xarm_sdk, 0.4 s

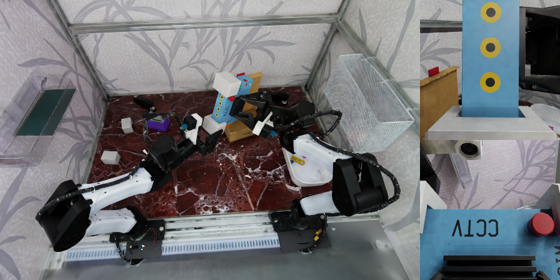R 277 -84 357, 16 96 22, 20 -25 95, 64. L 248 4 300, 61 -78 12, -79 -61 2, 66. Camera -199 32 872, 57 -2 -82, -6 -100 -2
right.set_servo_cartesian([276.7, -84.0, 357.3, 77.1, -13.2, 173.6])
right.set_gripper_position(583)
left.set_servo_cartesian([248.5, 4.4, 300.2, 9.1, -83.2, 118.7])
left.set_gripper_position(597)

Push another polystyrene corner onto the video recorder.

right.set_servo_cartesian([269.7, -77.4, 342.8, 79.5, -15.4, 176.4])
right.set_gripper_position(203)
left.set_servo_cartesian([244.8, 7.5, 331.8, 1.8, -77.7, 126.4])
left.set_gripper_position(226)
